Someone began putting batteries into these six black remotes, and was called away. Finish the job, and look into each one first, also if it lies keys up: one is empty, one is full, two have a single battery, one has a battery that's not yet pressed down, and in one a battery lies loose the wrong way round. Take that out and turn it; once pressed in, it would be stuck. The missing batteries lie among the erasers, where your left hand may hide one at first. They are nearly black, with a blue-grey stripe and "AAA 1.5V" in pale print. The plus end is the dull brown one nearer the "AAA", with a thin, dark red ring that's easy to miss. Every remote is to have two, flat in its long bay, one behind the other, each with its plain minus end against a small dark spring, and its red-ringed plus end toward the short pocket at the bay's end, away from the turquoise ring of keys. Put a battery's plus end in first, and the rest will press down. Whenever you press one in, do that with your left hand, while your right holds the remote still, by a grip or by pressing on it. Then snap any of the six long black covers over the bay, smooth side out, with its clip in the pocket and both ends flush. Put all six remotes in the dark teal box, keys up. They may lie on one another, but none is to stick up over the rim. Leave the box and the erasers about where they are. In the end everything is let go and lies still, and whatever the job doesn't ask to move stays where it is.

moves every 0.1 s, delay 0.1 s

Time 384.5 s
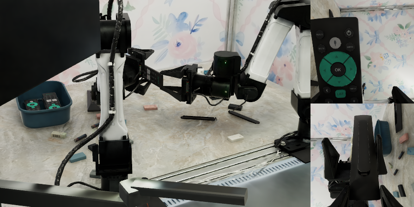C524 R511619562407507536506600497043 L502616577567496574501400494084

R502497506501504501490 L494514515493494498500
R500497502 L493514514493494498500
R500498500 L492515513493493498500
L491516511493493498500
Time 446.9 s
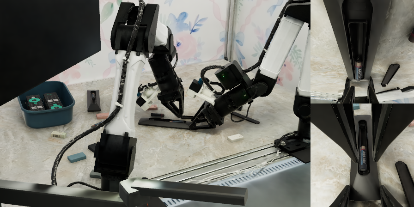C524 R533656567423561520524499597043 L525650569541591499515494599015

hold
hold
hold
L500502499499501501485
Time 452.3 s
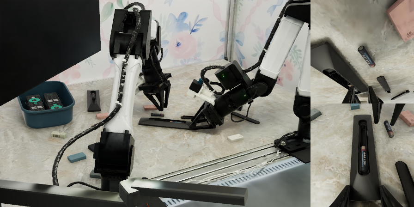C524 R533656567423561520524499597043 L510651580532595494553488584019

L483491512508515502500
L486491510507511502500
L488491509506508501500
L489491509506506501500
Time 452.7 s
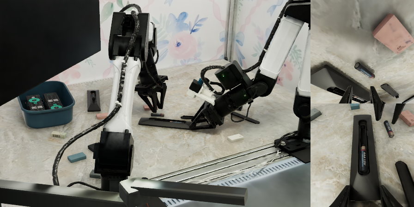C524 R533656567423561520524499597043 L506654582529596493566486574022

L489491511507505501500
L489490512507504501500
L489491513507504500500
L491490511507503500500
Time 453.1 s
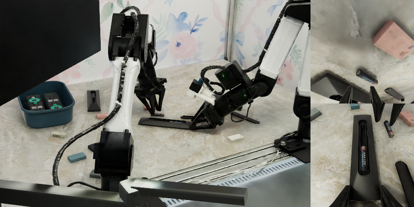C524 R533656567423561520524499597043 L505655582528596493569485571022

L492487511512523499500
L494484510517545499500
L494484508521562499500
L494484508523571498500
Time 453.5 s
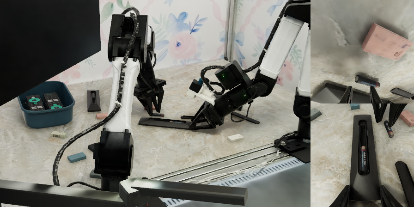C524 R533656567423561520524499597043 L503657583527596492584481551022

L495484508524576498500
L495484508525578498500
L495484508525580498500
L495484508525580498500
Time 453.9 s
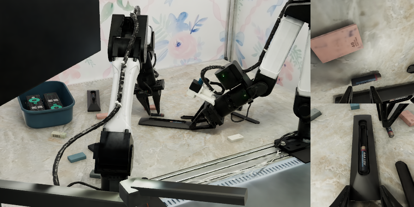C524 R533656567423561520524499597043 L501657583524597491595475480022

L495484508525581497500
L496484508525581497500
L496484508525581497500
L496484508525581497500
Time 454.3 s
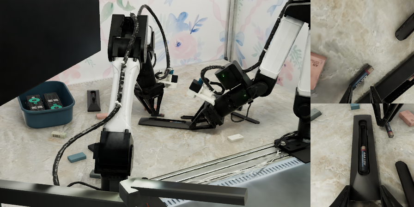C524 R533656567423561520524499597043 L500658585521597491551482416022

L496484508519558498500
L496484508514536498500
L496484508510518498500
L497483508507509498500
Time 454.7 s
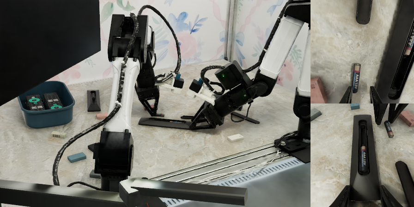C524 R533656567423561520524499597043 L499658587519598493499493400022

L497483508506504498500
L497483507505502498500
L497484506505500498500
L499485505504500498500
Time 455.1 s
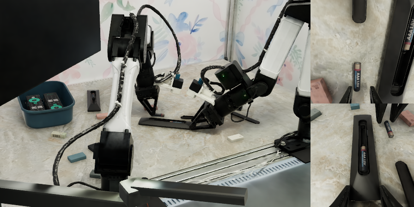C524 R533656567423561520524499597043 L499657588519598495493496400022

L501486503503500498500
L503487503503500498500
L503488502502499498500
L503490501
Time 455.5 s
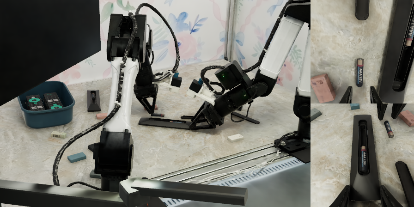C524 R533656567423561520524499597043 L498656588519598496493498400022

L502495500
L501499498
L500502497
L500502498
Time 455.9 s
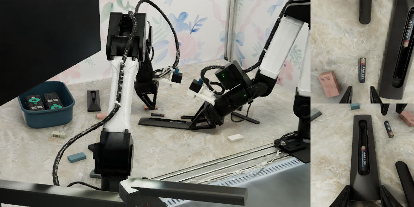C524 R533656567423561520524499597043 L499654589521598498493500400022

L500502498
L500502499
L500502499
L500502500
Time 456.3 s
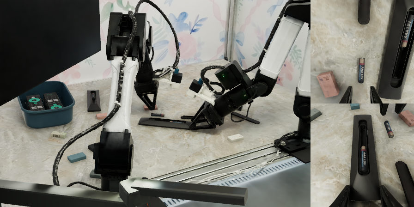C524 R533656567423561520524499597043 L499654589521598498493499400022

L500502500
L500502500
L500502500
L500507500500501501500
L499511500500502501500
L499515500500503501500
L499517500500503501500
L499516501500503501500
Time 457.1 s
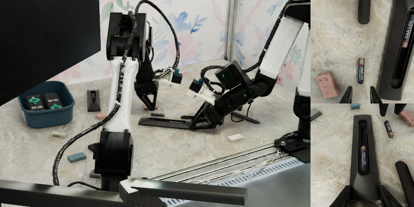C524 R533656567423561520524499597043 L499654589521598497493499400022

L499517501500503501500
L499519501500503501500
L499522500
L499521500
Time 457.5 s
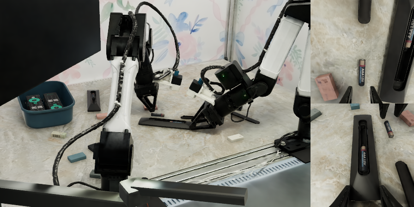C524 R533656567423561520524499597043 L499656589521598498493500400022

L499518500
L499517500
L499516499
L498516498498502501500
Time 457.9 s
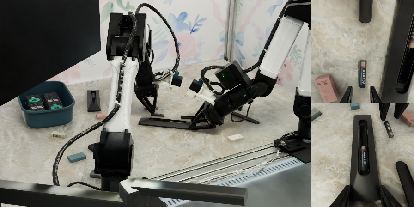C524 R533656567423561520524499597043 L499656589521598499492501400022

L498516498498502501500
L499516498
L498512498
L499506500
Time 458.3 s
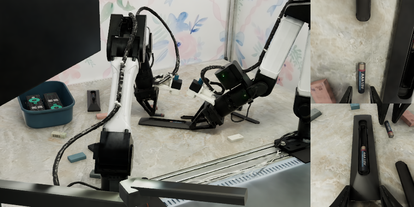C524 R533656567423561520524499597043 L499660589521598497491499400022

hold
L499498501
L499498501
L499499501
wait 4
L499498501
hold
L499498501501500501478
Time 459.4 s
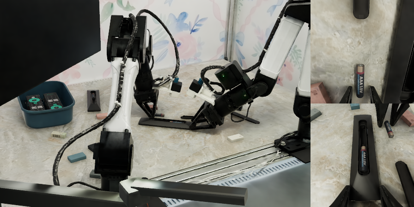C524 R533656567423561520524499597043 L499661589520598497490499400022

L499499501501500501478
L500499500500500500492
L500499500500500500492
L500499500500500500492
L500490500
L500481500
L501468499
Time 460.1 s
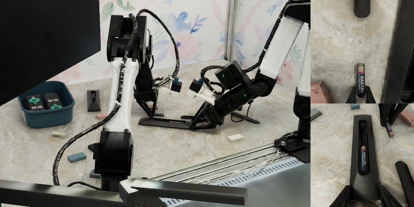C524 R533656567423561520524499597043 L498660589519598497490499400009

L501459497
L501468494493477499492
L501479492487454499492
L501489491482435499492
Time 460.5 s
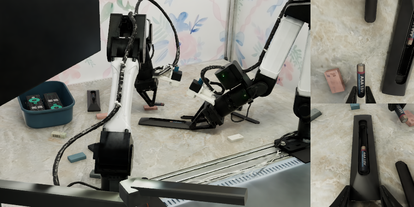C524 R533656567423561520524499597043 L498652591519598498499498400009

L501489493481426499492
L502489496481421499492
L502489497481418500492
L502489498481417500492
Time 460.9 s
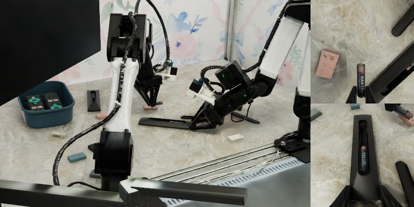C524 R533656567423561520524499597043 L498652587521598494569481430009

L502489498481416500492
L502489499481416500492
L502489499481416500492
L502489499481416500492
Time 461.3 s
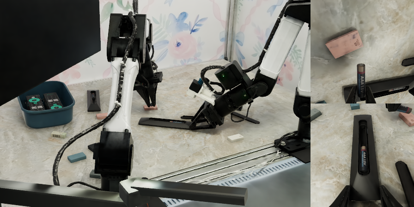C524 R533656567423561520524499597043 L499652585524597493597476493009

L502489500481415500492
L507488493487430502492
L512487487493446504492
L515485481498458506492
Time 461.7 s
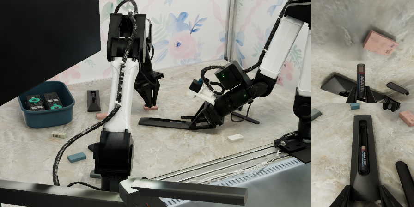C524 R533656567423561520524499597043 L502652583525597494571486569009

L519481483502465507492
L520482486504468508492
L517485487505469509492
L515491486504469509492
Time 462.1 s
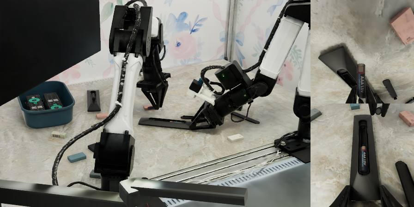C524 R533656567423561520524499597043 L508649577519598499552491585009

L513493486503470509492
L509493492504476507492
L506496495504481505492
L504498496504486504492
